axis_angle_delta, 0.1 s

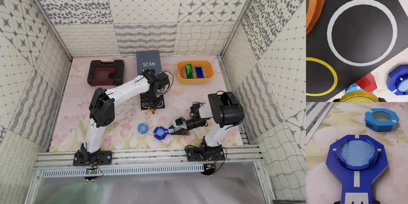R 138 -138 13, -14 89 -43, 99 16 1, 30. L 246 -21 113, -7 -2 -100, -61 -79 6, 40. Camera -187 -10 941, 49 -2 -87, -4 -100 0

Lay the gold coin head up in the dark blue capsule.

right position: 0.0 0.0 0.0; gripper: 2.0
left position: -1.5 0.0 2.2; rotation: -0.21 0.03 -0.98 14.3; gripper: 3.4
